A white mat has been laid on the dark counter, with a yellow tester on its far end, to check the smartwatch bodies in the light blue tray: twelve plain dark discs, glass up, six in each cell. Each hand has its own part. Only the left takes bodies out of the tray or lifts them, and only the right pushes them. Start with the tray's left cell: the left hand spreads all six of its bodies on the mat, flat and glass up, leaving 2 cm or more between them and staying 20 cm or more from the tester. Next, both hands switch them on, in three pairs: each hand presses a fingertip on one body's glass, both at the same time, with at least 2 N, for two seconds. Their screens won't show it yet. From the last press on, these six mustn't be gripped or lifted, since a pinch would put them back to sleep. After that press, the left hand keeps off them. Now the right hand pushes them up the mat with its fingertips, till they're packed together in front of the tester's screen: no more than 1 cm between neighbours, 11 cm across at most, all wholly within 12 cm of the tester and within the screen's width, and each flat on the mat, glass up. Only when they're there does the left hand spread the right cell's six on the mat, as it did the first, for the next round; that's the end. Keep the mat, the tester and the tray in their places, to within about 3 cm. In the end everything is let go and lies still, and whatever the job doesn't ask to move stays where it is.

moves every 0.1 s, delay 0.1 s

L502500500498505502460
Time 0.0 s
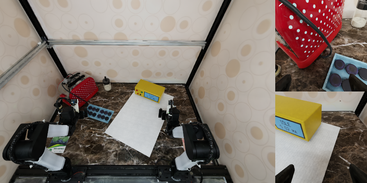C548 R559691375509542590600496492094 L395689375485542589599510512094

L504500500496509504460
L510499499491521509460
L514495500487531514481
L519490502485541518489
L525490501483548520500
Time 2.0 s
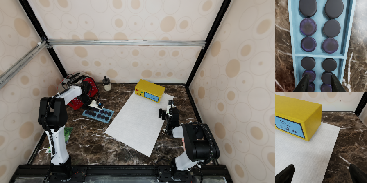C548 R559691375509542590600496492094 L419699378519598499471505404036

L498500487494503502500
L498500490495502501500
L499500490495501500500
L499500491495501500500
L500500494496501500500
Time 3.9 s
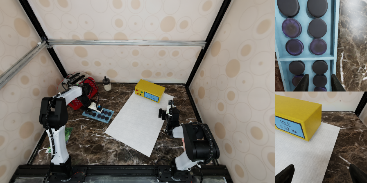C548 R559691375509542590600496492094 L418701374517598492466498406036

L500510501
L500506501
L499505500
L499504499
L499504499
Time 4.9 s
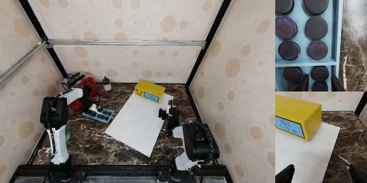C548 R559691375509542590600496492094 L418706374517598492466498406036

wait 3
L499502500
L499505500
L499507500
L499508500
L499507501
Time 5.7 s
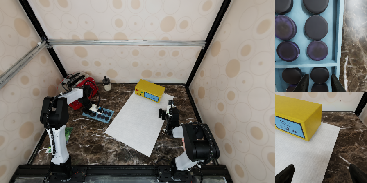C548 R559691375509542590600496492094 L418707374517598493466499406036

L499507501
L499505501
L499505500
L499504500
L499504500
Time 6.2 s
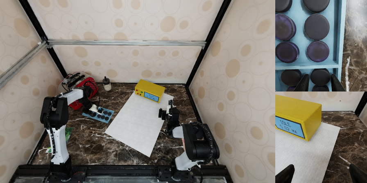C548 R559691375509542590600496492094 L418708374517598493465500406036

L499503500
hold
hold
hold
hold
L500499500500500500485
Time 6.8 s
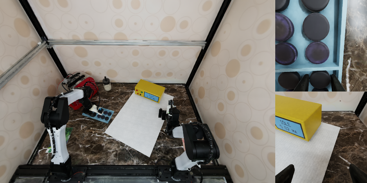C548 R559691375509542590600496492094 L418709374517598492465499406036

L500499500500500500485
L500499500500500500492
L500499500500500500494
L500499500500500500494
L500499500500500500494
L500489501500500500504
L500479502
L503472501
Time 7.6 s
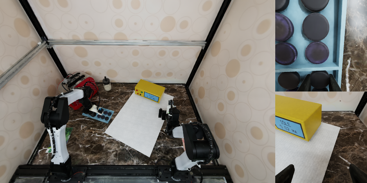C548 R559691375509542590600496492094 L418709374517598492465499406028

L506469499
L525473486500501500500
L543475477500502500500
L565477467501503500500
L578481460502503499500
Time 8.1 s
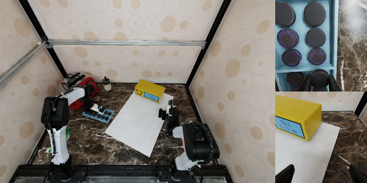C548 R559691375509542590600496492094 L425703371516598490463497407028

L581485458502501499500
L580488462503499498500
L580488466504498498500
L580488466504497497500
L581488465504497497500
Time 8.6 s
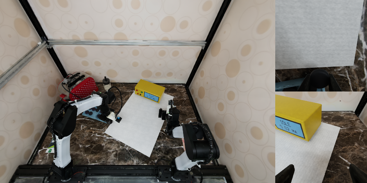C548 R559691375509542590600496492094 L454702354513598487453494412028

L581488465503497496500
L582490468503496496500
L583495469503496496500
L569507473501496498500
L556514477501496499500
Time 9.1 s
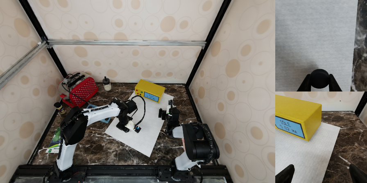C548 R559691375509542590600496492094 L488700336514598489448497415028

L534518489501495499500
L519518499502494498500
L511513505502495497500
L508510505502496497500
L506508503501497498516
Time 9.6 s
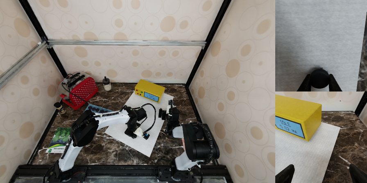C548 R559691375509542590600496492094 L498707331513598488448496414028

L504506501501497498516
L503504501501498499511
L503503501
L504501501
L504501501
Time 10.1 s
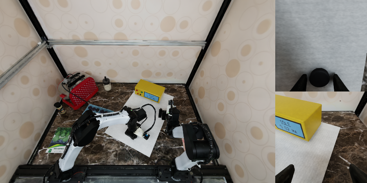C548 R559691375509542590600496492094 L499709331513598489449497414043

L503501501
L502501500
hold
hold
hold
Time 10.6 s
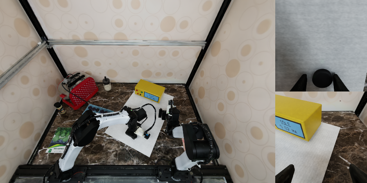C548 R559691375509542590600496492094 L500709332515598490450498413043

hold
L499489499
L500477499
L498464501
L498452504
L480458516501499498493
L463466525501498498493
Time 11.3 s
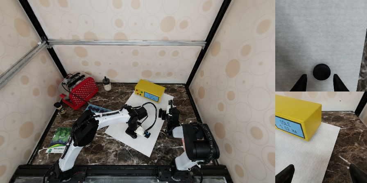C548 R559691375509542590600496492094 L499705332513599489451497413043

L439473540501497498495
L425479548501497498500
L421482550501499497500
L422483549501501497500
L425482547502503496500
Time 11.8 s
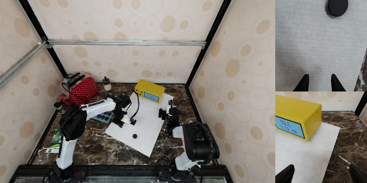C548 R559691375509542590600496492094 L473701351513599490462496408036

L426482546502504496500
L427482546502504497500
L429483548502504497500
L431490547500504497500
L431498542498504498500
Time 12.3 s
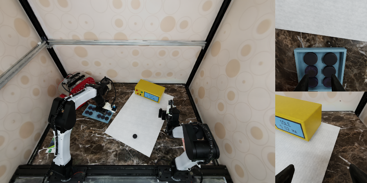C548 R559691375509542590600496492094 L441697374516599495468500405036

L446506528497505498500
L463509517497505498500
L484512503497506498500
L499514499498506498500
L504511498499505498500
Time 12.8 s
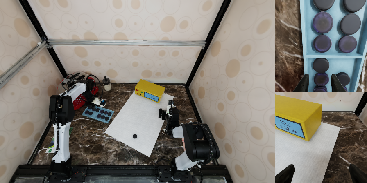C548 R559691375509542590600496492094 L421703386516599493470498405036

L504509498500504498500
L504506498500504498500
L504503498500503498500
L504500499500503498500
L504500498499503498500
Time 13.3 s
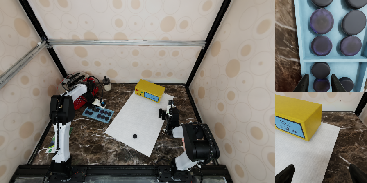C548 R559691375509542590600496492094 L421706386516599493469499405036

L504499498499503498500
L504499497499503498500
L504499498499502498500
L504498498
L503498498
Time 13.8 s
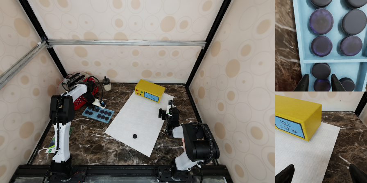C548 R559691375509542590600496492094 L421706386516598493467499406036

L502499498
L501499499
hold
hold
hold
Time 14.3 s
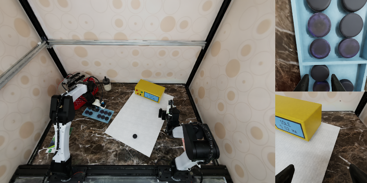C548 R559691375509542590600496492094 L422706385517598492466498406036

L500498501
L500498501
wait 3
L500502501
L500505501
L500507501
L500510500
L500510500
L500511500
L500510498
L500510498
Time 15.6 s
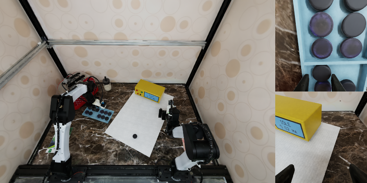C548 R559691375509542590600496492094 L422706386517598493466499406036

L500509498
L500509498
L500508498
L499505499
hold
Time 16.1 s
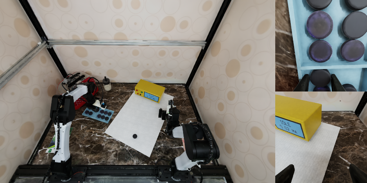C548 R559691375509542590600496492094 L422709385517598492466498406036

hold
hold
L500500500500500500485
L500500500500500500485
L499500499500500501492
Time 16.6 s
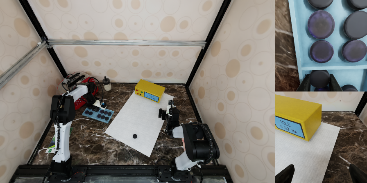C548 R559691375509542590600496492094 L422709385518598493466499406030

L499500498499500501494
L499500498499500501494
L499500498499500501494
L499490499499500501504
L499480500
L503473499
L506467501
L525472495501498500500
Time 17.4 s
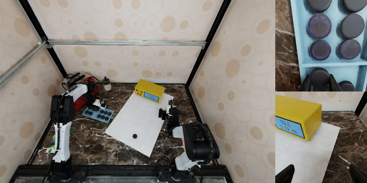C548 R559691375509542590600496492094 L422707385517598492466498406028

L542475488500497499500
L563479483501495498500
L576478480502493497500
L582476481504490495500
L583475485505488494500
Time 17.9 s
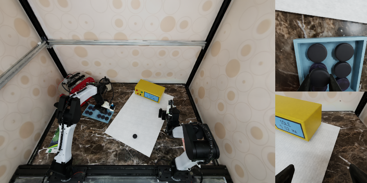C548 R559691375509542590600496492094 L442705377515598486465492406026

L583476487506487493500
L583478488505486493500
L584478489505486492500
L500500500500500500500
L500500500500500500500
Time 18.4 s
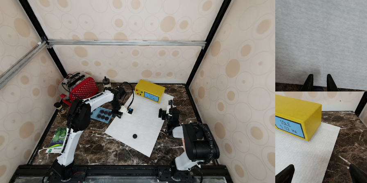C548 R559691375509542590600496492094 L474703366518598489471495404022

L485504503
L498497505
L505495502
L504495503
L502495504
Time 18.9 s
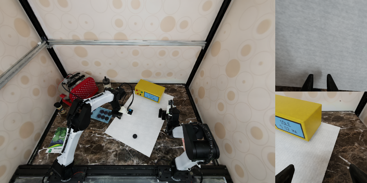C548 R559691375509542590600496492094 L471705366517598487472492404022

L502495505
L501495505
L501485504502500499517
L501476504502500500517
L498471504502500501510
L495471502
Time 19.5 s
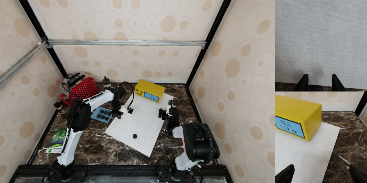C548 R559691375509542590600496492094 L472701367518598488472493404038

L478480507505502508500
L462486514509504513500
L459490517511506515500
L458491519511505513500
L469494512509504509500
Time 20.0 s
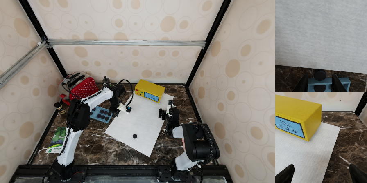C548 R559691375509542590600496492094 L465699371507600493469496405038

L482496507507503505500
L493495506506503502500
L498493507506502500500
L499491506505502499500
L498491504504501499500
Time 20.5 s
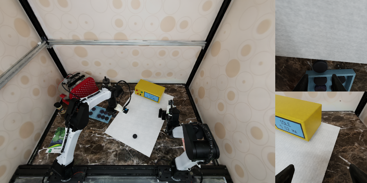C548 R559691375509542590600496492094 L459701372500600496468497405038

L498491502504501499500
L498491502503501499500
L498490502503501499500
L499488503504501499500
L499489503504501499500
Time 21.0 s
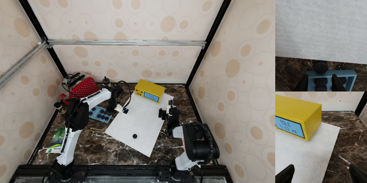C548 R559691375509542590600496492094 L459702372500600497467497406038

L499490502503501499500
L499495502
hold
L499503500
L499503500
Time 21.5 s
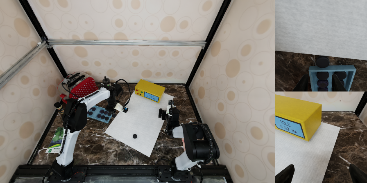C548 R559691375509542590600496492094 L459698373501600500466501406038

L499503500
L499503500
L499503500
L500503499
L500503499
L500503499
L500503499
L499504498
L498505498498500500500
L497510497
L496514498497500500500
L497520498
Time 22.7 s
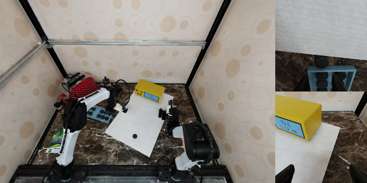C548 R559691375509542590600496492094 L458700373500600500466500406038

L500523499
L502523499
L502522499
L502516499
L502511499
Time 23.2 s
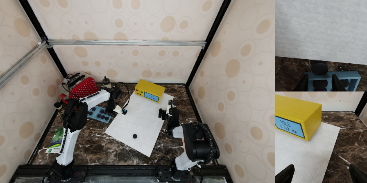C548 R559691375509542590600496492094 L457705372500600499467499406038

L502509499
L502508498
L502508498
L501507497
L501505498
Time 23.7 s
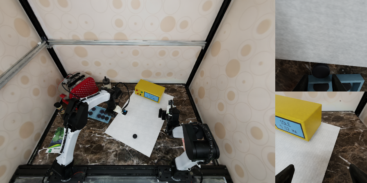C548 R559691375509542590600496492094 L457706373500600499467499406038

L502501498
L502500499
hold
hold
hold
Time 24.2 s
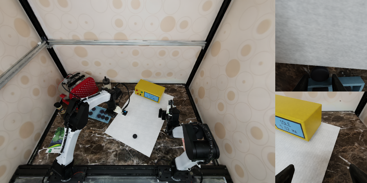C548 R559691375509542590600496492094 L458707372501600498466498406038

hold
L500502500
L501505500
L501507500
L501509499
L501508499
L501506499
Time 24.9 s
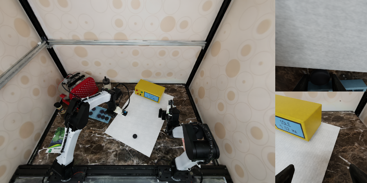C548 R559691375509542590600496492094 L458709372500600497466497406038

L501503500
hold
hold
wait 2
L500501499500500500483
L500501499500500500483
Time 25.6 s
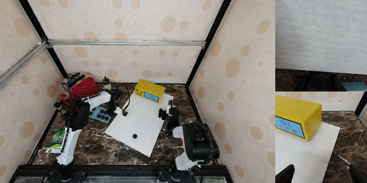C548 R559691375509542590600496492094 L458710373501600498466498406035

L499501498499499501490
L498501497499499501494
L498501497499500501494
L498501497499500501494
L499491498499500501504
L499481499
L502473498499498500500
L507465499
